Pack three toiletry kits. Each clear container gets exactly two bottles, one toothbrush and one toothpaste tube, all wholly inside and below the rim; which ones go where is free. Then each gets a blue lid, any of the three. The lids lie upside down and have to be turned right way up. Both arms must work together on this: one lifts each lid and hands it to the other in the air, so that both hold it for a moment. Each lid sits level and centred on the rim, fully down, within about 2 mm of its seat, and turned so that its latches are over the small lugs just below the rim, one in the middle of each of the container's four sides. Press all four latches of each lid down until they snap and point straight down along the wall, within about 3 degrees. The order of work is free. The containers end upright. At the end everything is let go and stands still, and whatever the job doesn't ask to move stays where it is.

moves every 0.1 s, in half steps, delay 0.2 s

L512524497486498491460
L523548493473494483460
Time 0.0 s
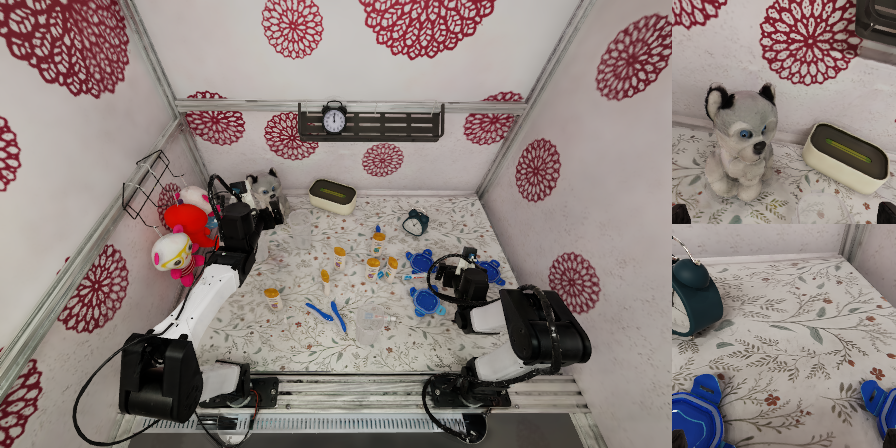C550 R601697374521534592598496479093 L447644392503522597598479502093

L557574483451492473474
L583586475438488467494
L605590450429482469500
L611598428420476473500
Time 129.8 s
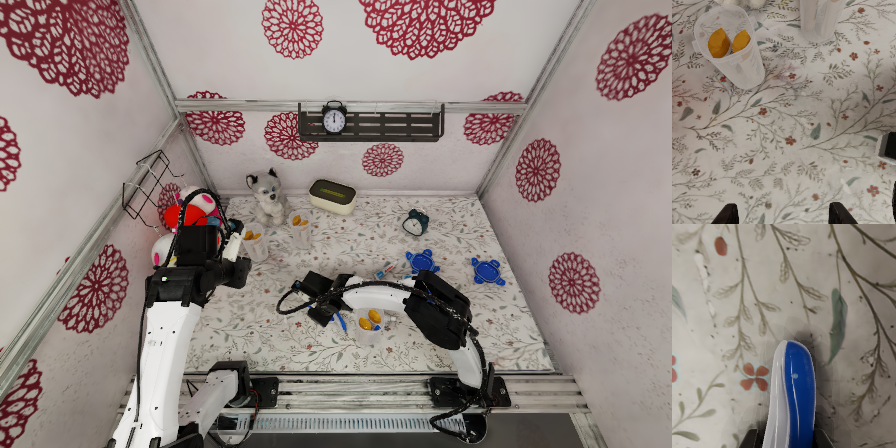C550 R487717338474595516553500585023 L441653345511577563596509472045

R463398527501532540500 L568444501594570573500
R454388538500542551500 L571436500599566571500
R448366550495558571500 L570440497595556562500
R448350555490568583500 L568440492592548554500
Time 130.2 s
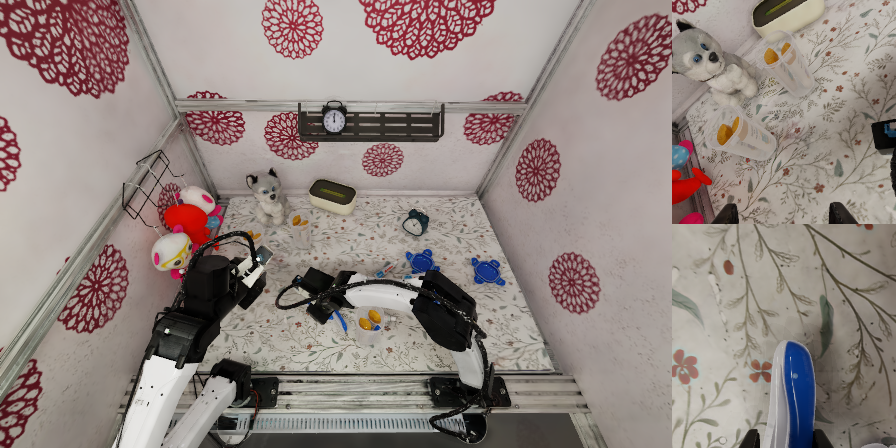C550 R486712338471594516557504582023 L452649341520555581574546450045

R457322559479576601500 L562446491580538542500
R462296562472578615500 L555452491569530532500
R475276557465576627500 L543460494552520525500
R489266552459570633500 L537468493544514519500
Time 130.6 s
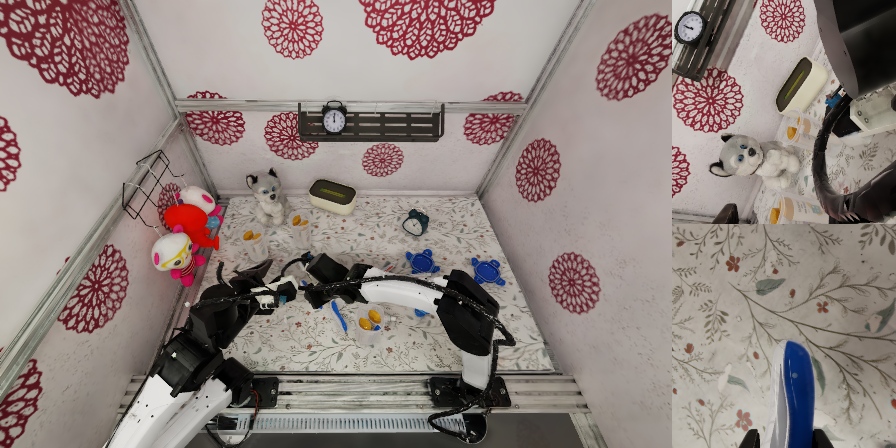C550 R481693346445580526575533557023 L466645336540525588537584460045

R509268537452558634500 L531470495537510515500
R527270528450548634500 L529476496536508513500
R544296514455534620500 L529476496534508512500
R553318505462524608500 L529480494533508513500
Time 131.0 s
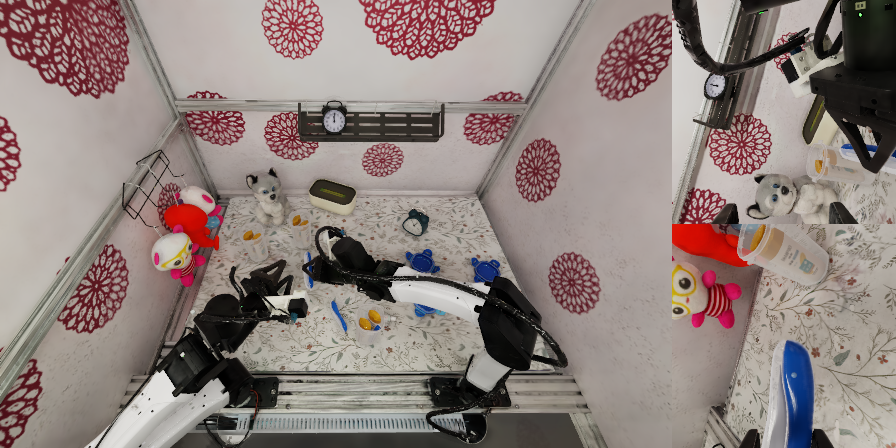C550 R483667353421548538557580519023 L473642334549513586522594473045

R547364498475514581500 L532482493532508513500
R537400496485508559500 L533484491530508512500
R521430497496504536500 L532494493524506511500
R514450498501502521500 L529500494520506509500
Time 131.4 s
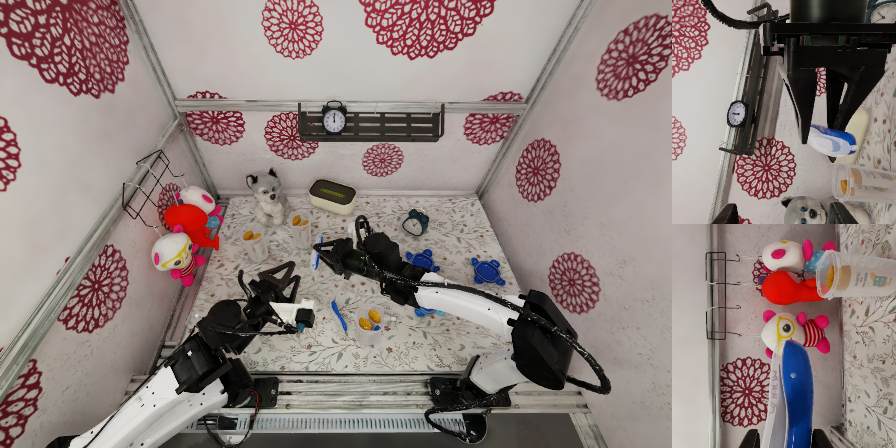C550 R490649354413520545520598495023 L479640332554505584513598485045

R512456499507502514500 L522504495514504507500
R512456499507502512500 L516508499509502504500
R513456500507502512500 L509504500506500501500
R513456500507502512500 L505504503
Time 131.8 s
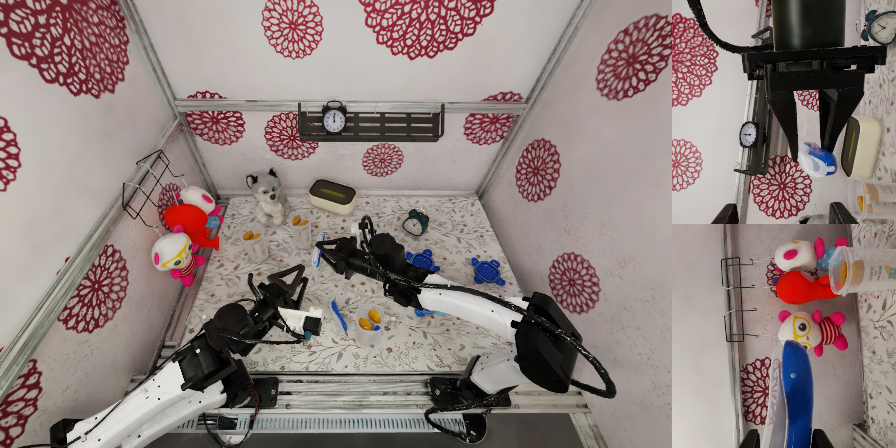C550 R491648354412516545514599492023 L483640330559502581507600493045

R512456499507502512500 L503506504
R512458499507502512500 L501506503
R509462500507502512500 L501506503
R506474501505502509500 L501506503
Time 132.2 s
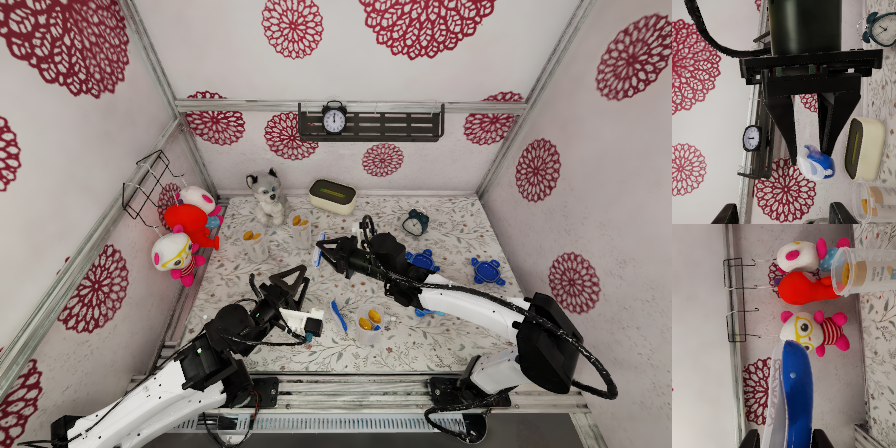C550 R491646354412515545512599492023 L484640330559501580506600494045

R502490501 L501504503
hold
hold
hold
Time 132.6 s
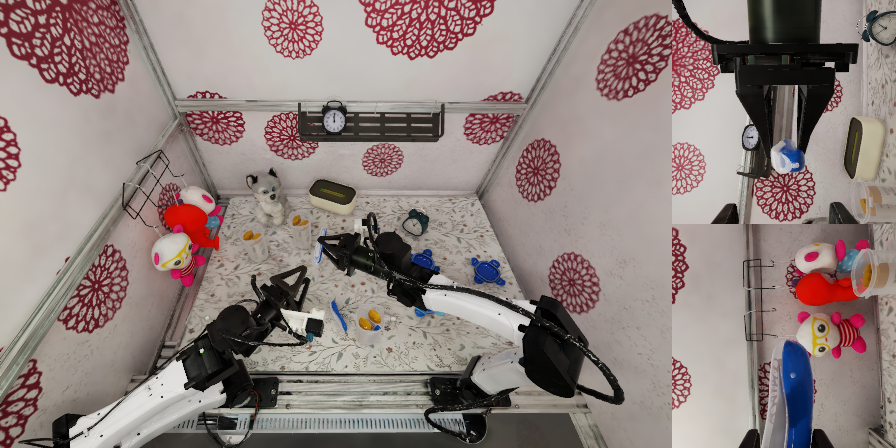C550 R492642354412509546508600495023 L484641330559501581506600494045

hold
hold
hold
hold
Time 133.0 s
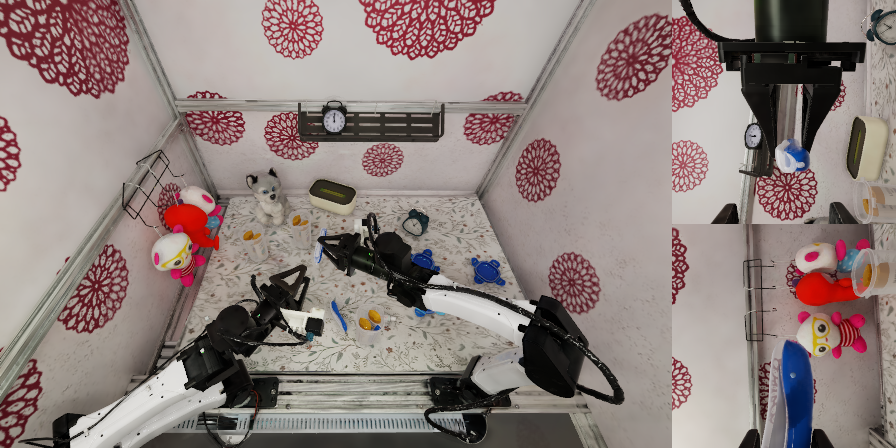C550 R492642354412509546507600495023 L484641330558500581507600495045

hold
L504496502501500498500
L506492505
L514488513502502496500
L518484522503502495500
L521482530505500494500
L526480534505502494500
L525480532503502493500
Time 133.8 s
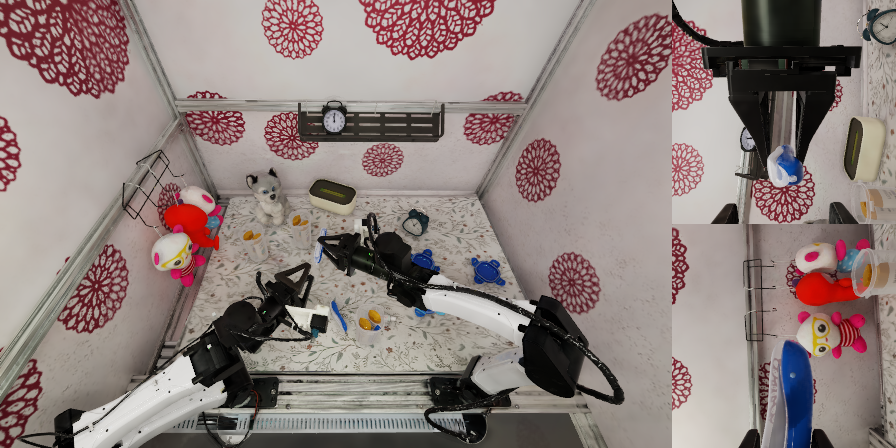C550 R492642354412509546507600495023 L487642333558501582506600494045

L521480530503502495500
L515478520503502495500
L508474515503500493500
L504466506506502492500
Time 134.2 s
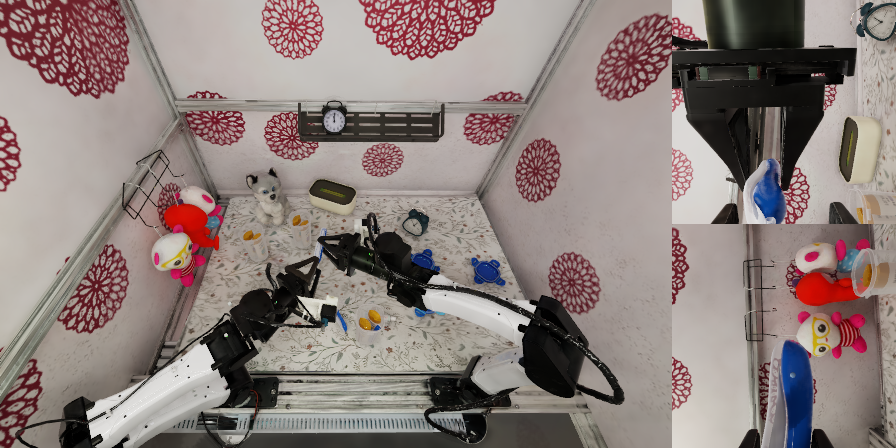C550 R492642354412509546508600495023 L491645339557505582503600492045

L501466503506502492500
L500468500505502494500
L500468500505502494500
L500470500505502494500
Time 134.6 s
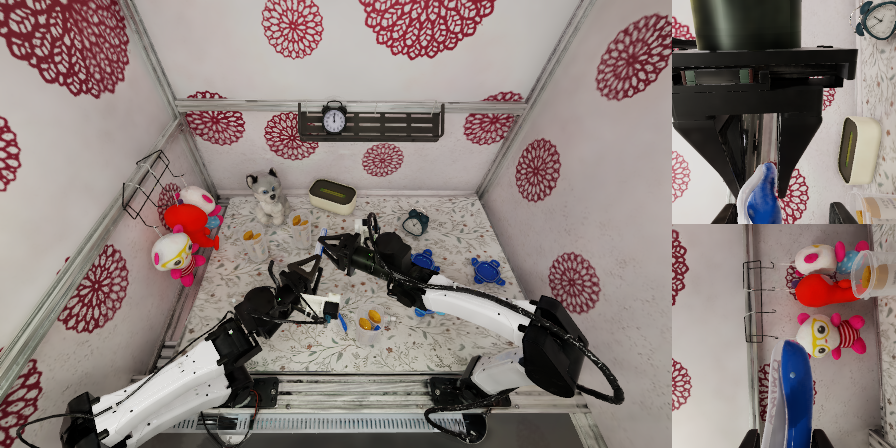C550 R492642354412509546508600494023 L492645340557505582503600492045

L500470500505502494500
L500472500505502494500
L500480500
L498490499
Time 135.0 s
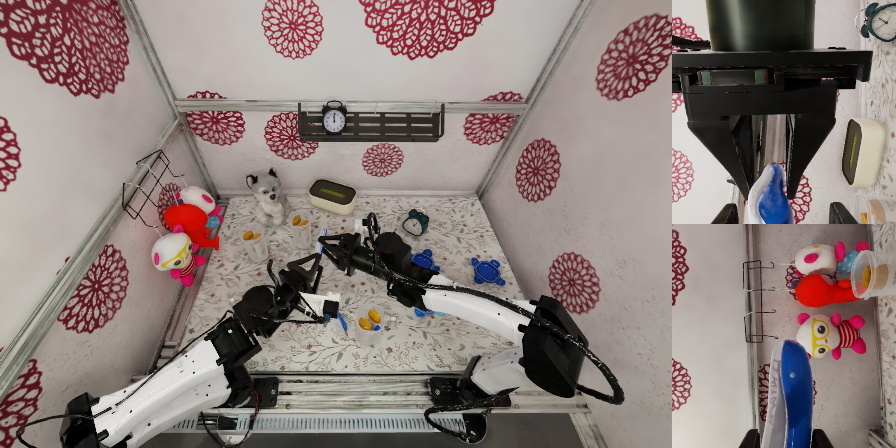C550 R492642354412509546508600494023 L492643340557503582505600493045

hold
hold
L498502499498498499495
L500502500498498499495
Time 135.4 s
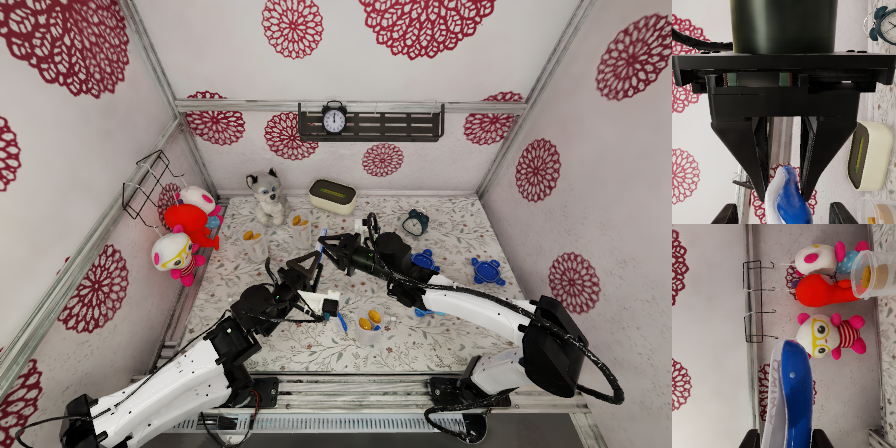C550 R492642354412509546508600494023 L492641340558501582506600494045

L500502500497498501492
L500502500498498499492
L498500499500498500492
L498504499497498501492
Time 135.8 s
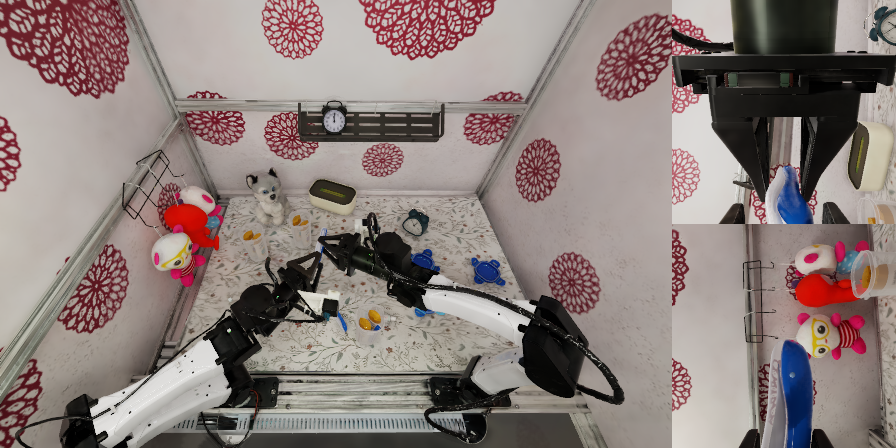C550 R492642354412509546508600494023 L492641340558501582506600495037

L497502501500500500492
L499502502500500500492
L499498502501500498492
L500498500501500498492
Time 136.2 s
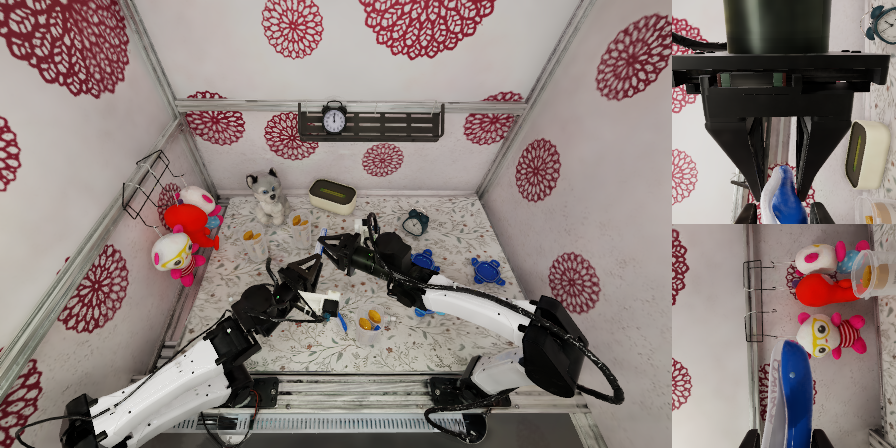C550 R492642354412509546507600495023 L492642340558502582505600494025

L500496500501500498492
L500496500501500498495
L500496500501500498495
L501496498501500498506
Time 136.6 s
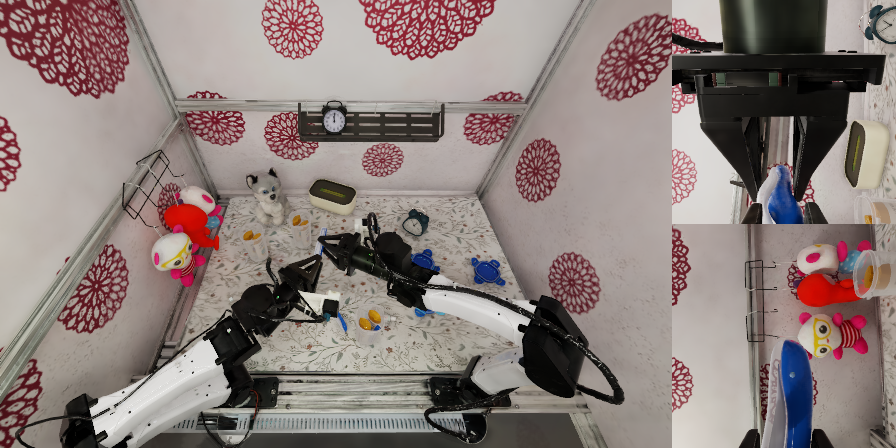C550 R492642354412509546507600495023 L492642340558502582505600493021

hold
hold
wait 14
R501502503500500500525
R500502500500500500525
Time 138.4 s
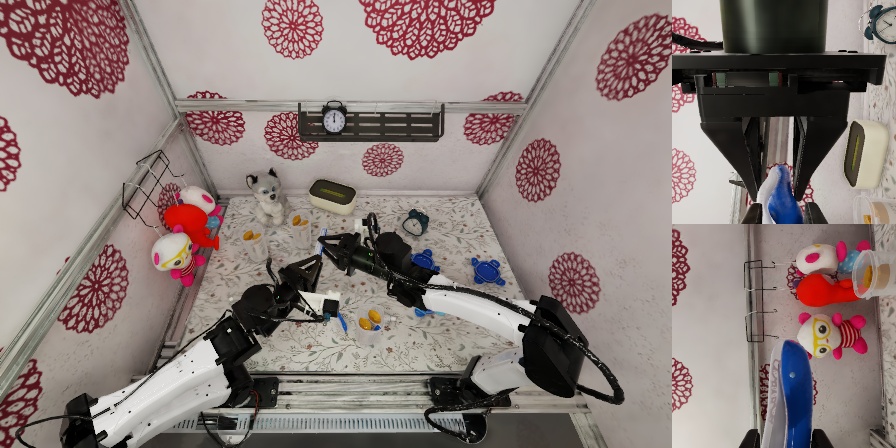C550 R492642354412509546507600495023 L492642340557503582505600493021

R500498500502500501515
R498494499 L502508501
R506496496502498501500 L502510501
R512500493503498499500 L503512499
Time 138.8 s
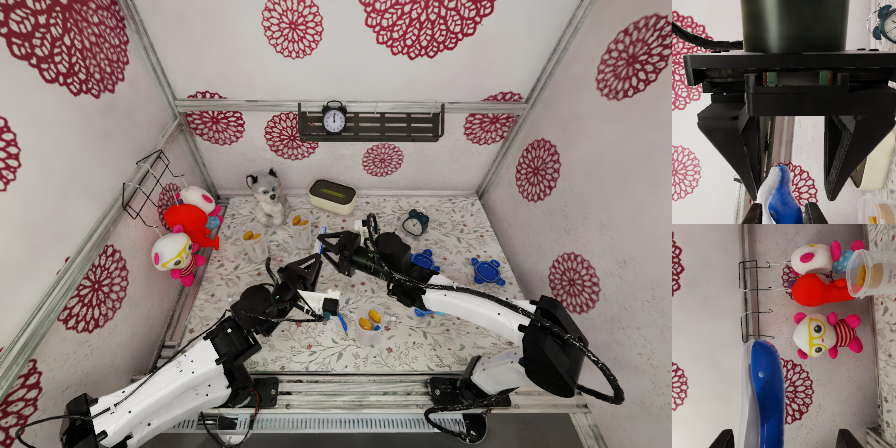C550 R493643354412511546509599493047 L491641340557500582507600495021

R538510489505502489500 L503514504490502502500
R561520487508504479500 L502520510482500500500
R602536495516512461500 L499520530464494496500
R628546505523516447500 L494520550450488494500
R656554511530520428500 L483526578428476488500
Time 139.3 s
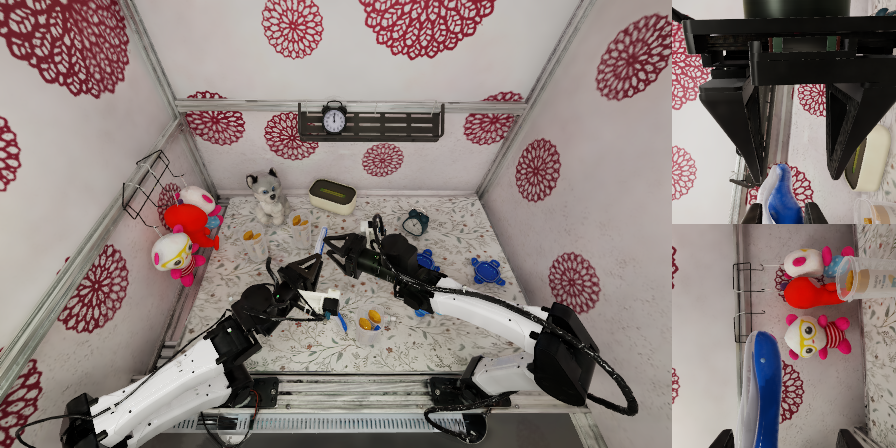C550 R498644353414515548515599495047 L492641341557502582509599492021

R674560515535522412500 L476538593410468484500
R684566507530518399500 L456544608399458475500
R691576499524516392500 L442550610392448467500
R692574482512506384500 L418568605391438460500
